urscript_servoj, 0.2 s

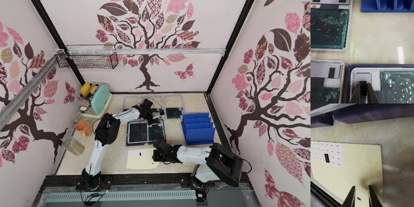R joints 56 78 26 -8 -10 57, 135 -53 20, 14 50 -86, 8 -87 -49, 19. L joints -35 134 102 -29 30 42, 397 -85 41, 5 -64 -77, -100 -6 -2, 10. Camera -127 -62 892, 64 0 -77, -2 -100 -1
servoj([0.9729, 1.3557, 0.4568, -0.1462, -0.1662, 0.9895]) # right
rq_move(201) # right
servoj([-0.6136, 2.3423, 1.7839, -0.5016, 0.5190, 0.7412]) # left
rq_move(228) # left

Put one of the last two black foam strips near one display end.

servoj([0.9762, 1.3824, 0.4467, -0.0865, -0.1596, 0.9899]) # right
rq_move(204) # right
servoj([-0.6133, 2.3508, 1.7750, -0.4846, 0.5207, 0.7390]) # left
rq_move(239) # left
